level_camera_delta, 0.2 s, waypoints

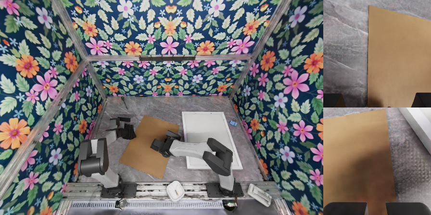R 28 887 344, 15 77 62, 90 15 -40, 0. L -217 884 438, 47 72 51, 88 -33 -34, 30. Camera 903, -1 78 63, 100 1 0

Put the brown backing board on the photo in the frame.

R503481501497498498500 L500499502499500499500
